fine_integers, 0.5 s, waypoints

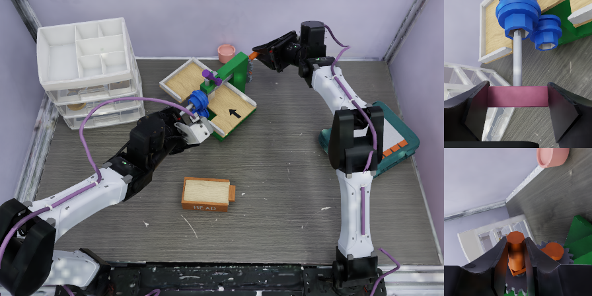R 626 -116 171, 72 55 -42, -30 -31 -90, 18. L 374 117 189, 85 -40 -34, -51 -48 -71, 64. Camera -153 4 980, 49 -1 -87, -1 -100 0
62625,-11583,17093,-18780,8556,-6142,1788,37379,11683,18889,-19095,14467,-16345,6366

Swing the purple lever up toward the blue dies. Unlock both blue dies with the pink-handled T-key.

62592,-11323,16998,-18785,8572,-6112,548,38155,11029,18787,-19091,14433,-16335,5130
